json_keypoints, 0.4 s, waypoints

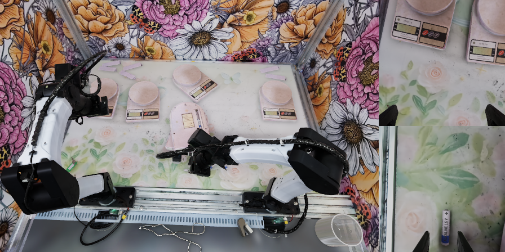R 116 -5 42, -1 48 -88, 100 0 -1, 29. L 266 362 194, 40 8 -91, 21 -98 0, 93. Camera -167 -12 842, 51 2 -86, 4 -100 0
{"right": {"points": [116.8, -62.6, 147.5, 91.1, -4.9, 42.6, 140.5, -5.0, 42.1]}, "left": {"points": [217.9, 352.2, 303.6, 277.4, 306.8, 194.2, 254.1, 417.2, 193.9]}}

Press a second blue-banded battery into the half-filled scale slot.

{"right": {"points": [118.0, -59.5, 132.1, 93.7, -0.7, 27.3, 144.0, -2.4, 26.8]}, "left": {"points": [218.1, 352.1, 303.5, 277.6, 306.7, 193.9, 254.4, 417.3, 193.8]}}
